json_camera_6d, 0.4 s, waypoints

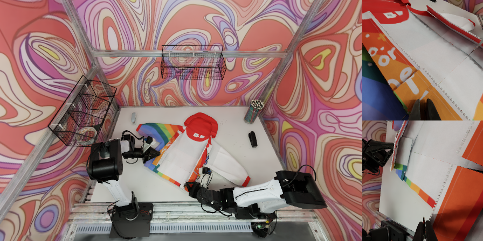R 34 326 760, -64 -11 76, 64 47 61, 2. L -137 197 884, 90 12 41, 29 53 -80, 7. Camera 878, 0 -64 -77
{"right": {"position": [0.034, 0.326, 0.760], "rotation": [0.424, -0.874, 0.237, 0.637, 0.474, 0.609], "gripper": 0.002}, "left": {"position": [-0.137, 0.197, 0.884], "rotation": [0.314, -0.839, -0.444, 0.289, 0.530, -0.797], "gripper": 0.007}}

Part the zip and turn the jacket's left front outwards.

{"right": {"position": [0.039, 0.310, 0.761], "rotation": [0.488, -0.855, 0.178, 0.623, 0.483, 0.615], "gripper": 0.000}, "left": {"position": [-0.132, 0.211, 0.874], "rotation": [0.276, -0.894, -0.354, 0.264, 0.424, -0.866], "gripper": 0.002}}
